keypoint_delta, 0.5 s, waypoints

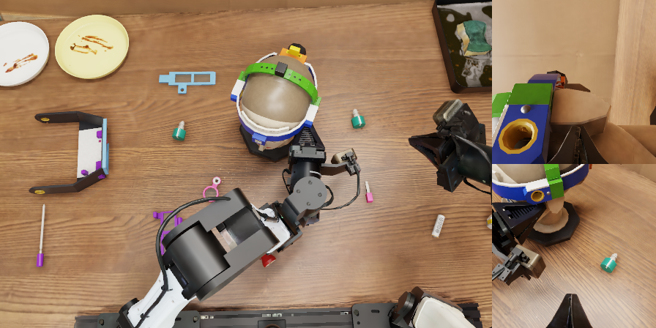R 276 670 268, -61 57 55, 68 1 73, 0. L 101 762 343, 7 1 100, 0 100 -1, 0. Camera 888, -3 94 33, 100 3 0

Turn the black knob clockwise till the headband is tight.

R500500500 L511499487484500501484500501
